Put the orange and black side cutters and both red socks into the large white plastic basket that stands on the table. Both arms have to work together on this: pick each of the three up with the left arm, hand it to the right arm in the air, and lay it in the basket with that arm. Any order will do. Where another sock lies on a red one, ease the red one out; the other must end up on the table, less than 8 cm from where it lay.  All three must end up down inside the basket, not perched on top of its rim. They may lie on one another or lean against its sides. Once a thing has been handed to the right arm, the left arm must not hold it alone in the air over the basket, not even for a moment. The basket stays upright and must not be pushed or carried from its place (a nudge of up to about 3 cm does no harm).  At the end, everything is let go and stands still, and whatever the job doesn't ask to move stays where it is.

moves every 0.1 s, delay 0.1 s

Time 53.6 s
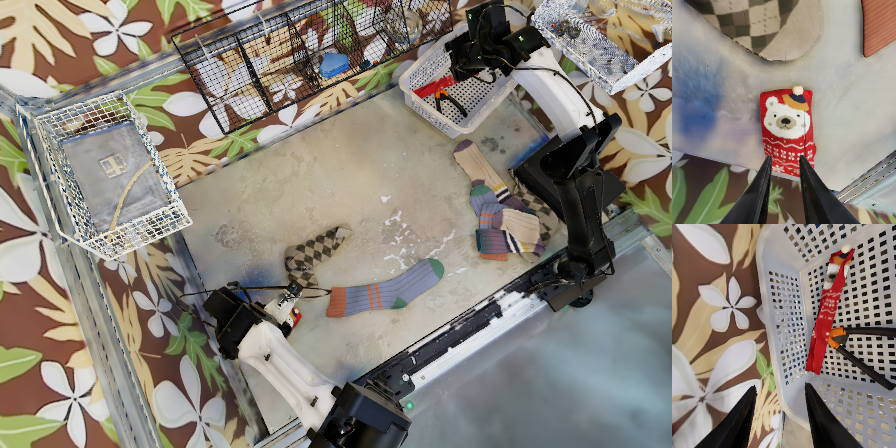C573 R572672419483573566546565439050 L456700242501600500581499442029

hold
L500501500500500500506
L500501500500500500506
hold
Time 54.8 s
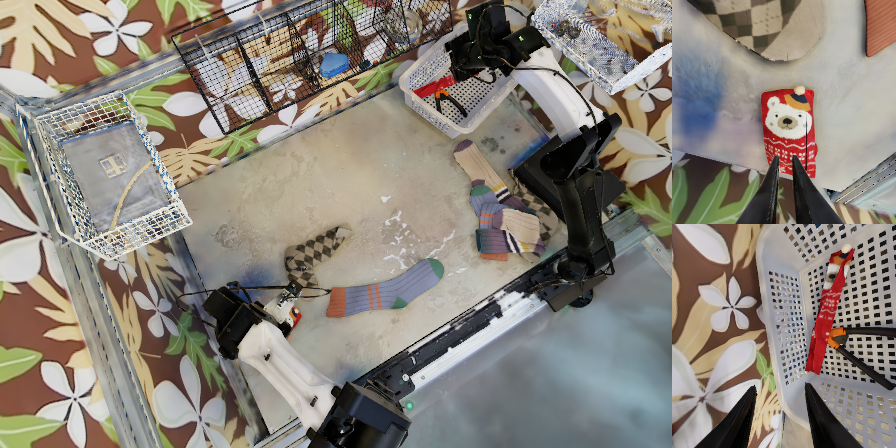C573 R572672419483573566546565439050 L456700242500600500581500442015

L501500499500500500506
hold
L501500500500500500506
hold
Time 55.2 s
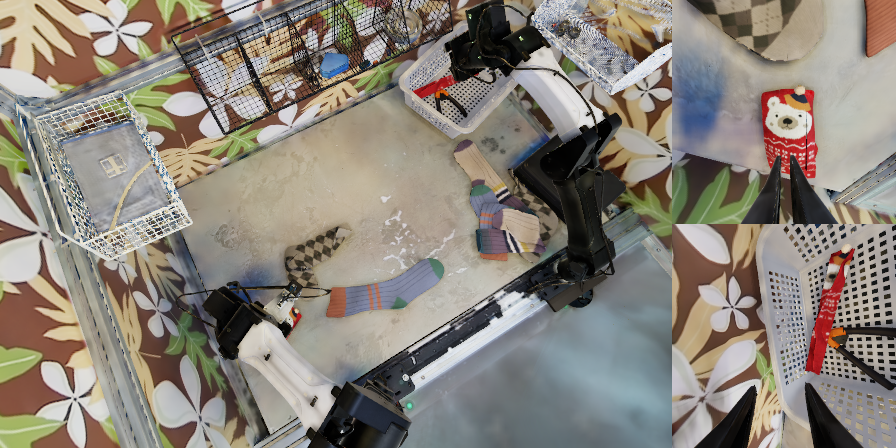C573 R572672419483573566546565439050 L456700242500600500581500442010

L501500499500500500506
L501500499499500500506
hold
L501500499500500500506
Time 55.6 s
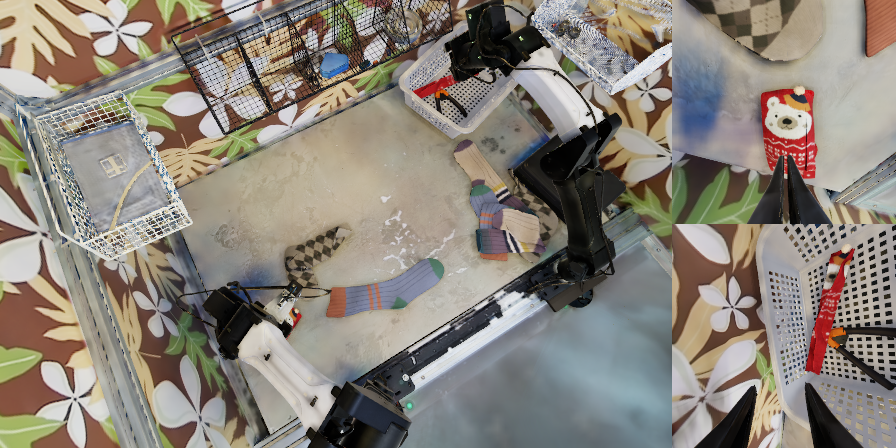C573 R572672419483573566546565439050 L456700242500600500581500442005

hold
L500500499500500500506
L500499500500500500506
hold
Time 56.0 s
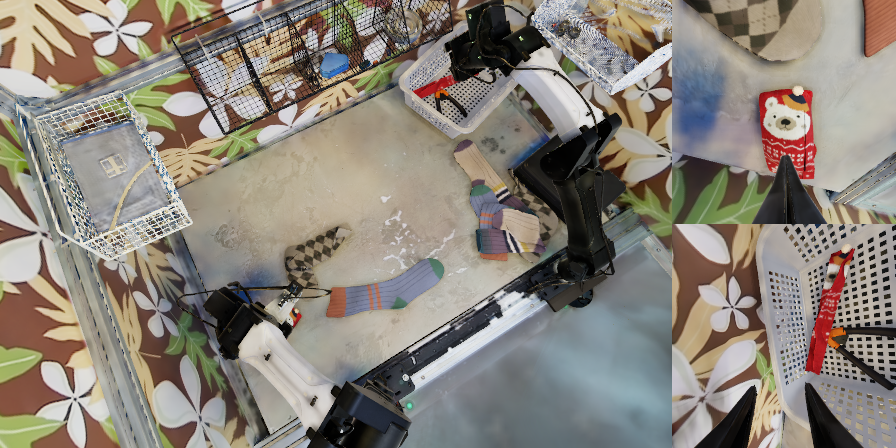C573 R572672419483573566546565439050 L457700242501600499581499442000

L499499500500500500506
hold
L499499499500500500540
L500500498500500500540
L500501495500500500540
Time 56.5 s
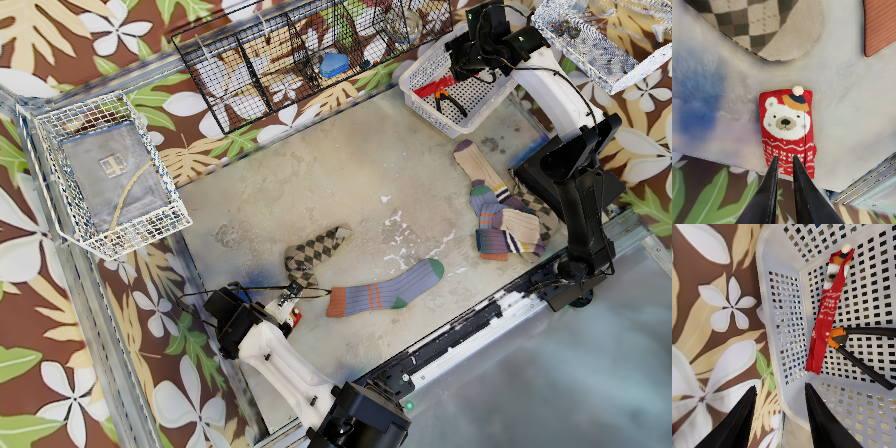C573 R572672419483573566546565439050 L457700242501600499581499442039

L500502492500500500540
L500503491500500500540
L500503493500501500529
L499503496500501500513
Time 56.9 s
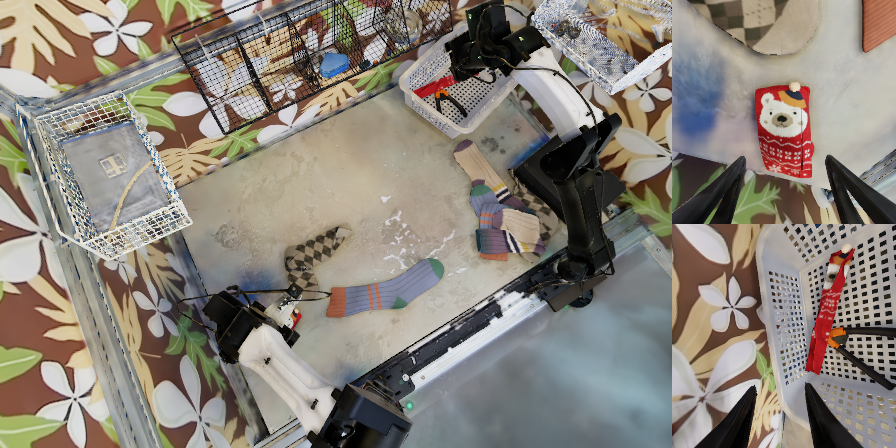C573 R572672419483573566546565439050 L457701240501600499582499442091

L499503498500501501505
L499510498
L499518498
L499526499
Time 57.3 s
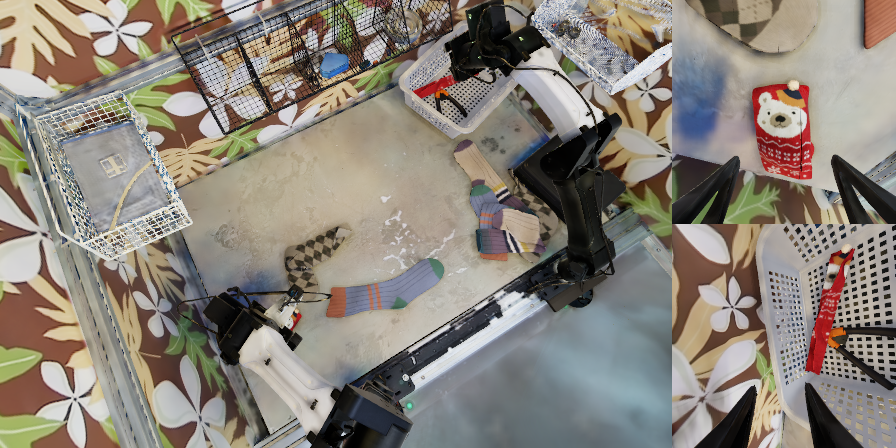C573 R572672419483573566546565439050 L457703239501600499581499442095

L497533500
L496533501
L496531501
L496524502
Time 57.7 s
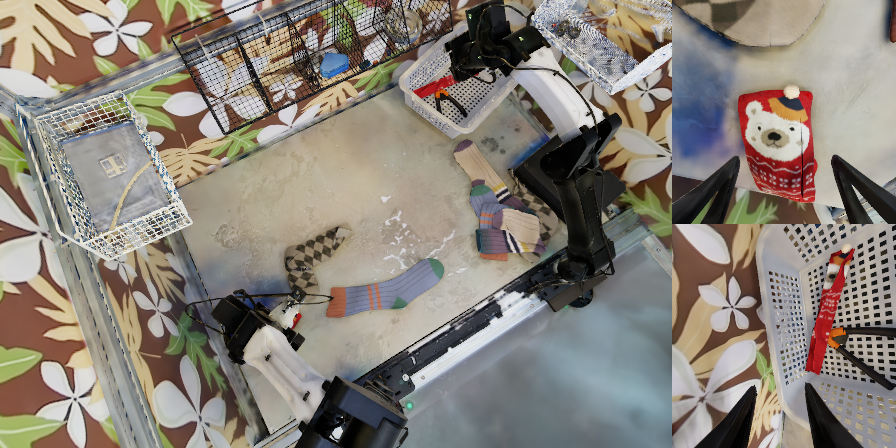C573 R572672419483573566546565439050 L457711239501600499581499442095

L496519501
L498514501
L499511500
L500509499499500499460
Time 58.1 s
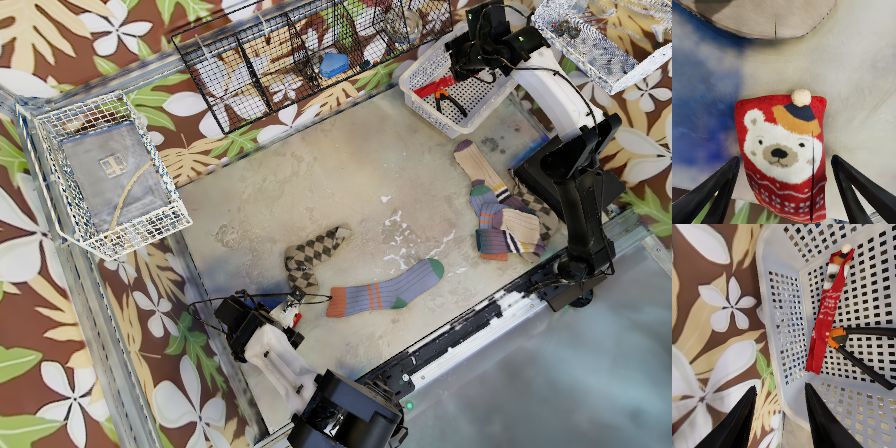C573 R572672419483573566546565439050 L456713240499600500581501442095

L501509498499500498460
L502509498499500498460
L503508498499500498475
L503505498499500498483
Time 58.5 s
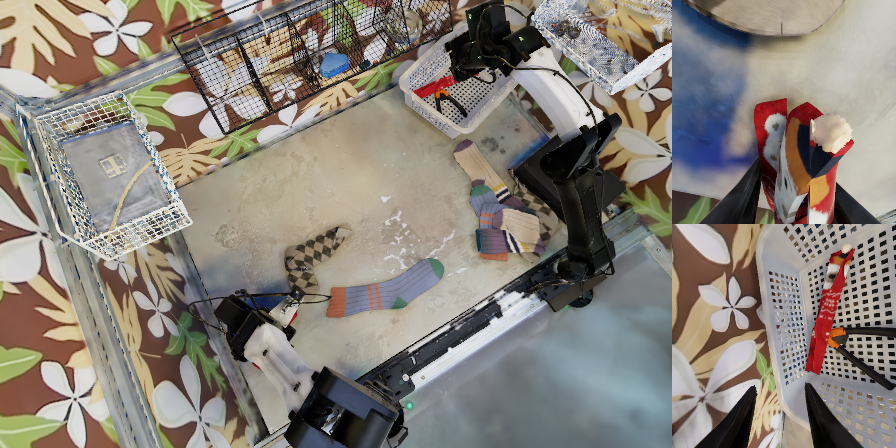C573 R572672419483573566546565439050 L456715240499600500581500442036

L502504498499500498495
L502504498
L502504499
L501504499
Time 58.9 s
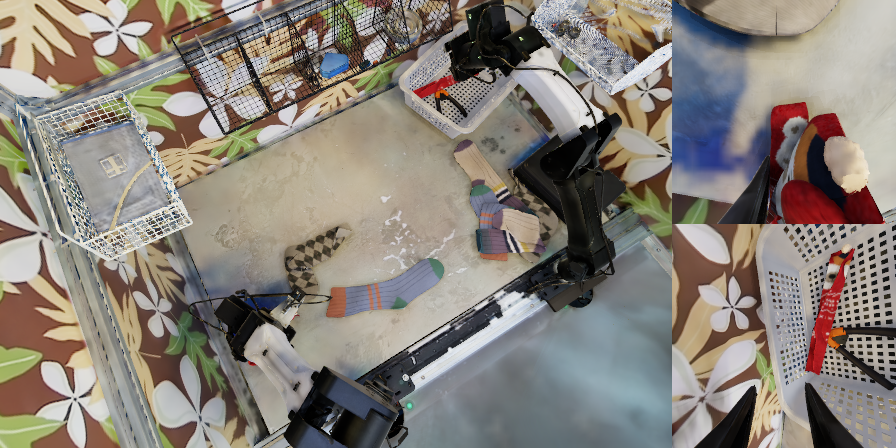C573 R572672419483573566546565439050 L456715240500600500581500442032

L501504499
L501504499
L501504499
L501504499
L501504499
L501504499
L501504499
L501504499
L501504499500500499486
L501504499500500499486
